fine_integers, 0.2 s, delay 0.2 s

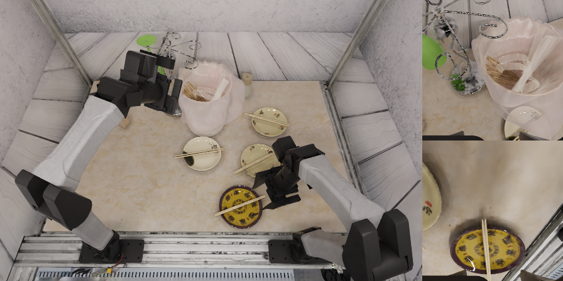R 155 -176 92, -9 20 -98, -94 -34 2, 72. L 400 128 272, 67 -29 -69, -40 -92 0, 74. Camera -82 -18 866, 51 0 -86, 0 -100 0
15463,-17560,9200,-24656,17443,2904,7162,39988,12805,27172,26932,-5612,11581,7355

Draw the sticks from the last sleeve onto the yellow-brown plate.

15496,-17460,10331,-24652,17312,2657,7400,38781,13475,29788,26728,-5437,12026,7397
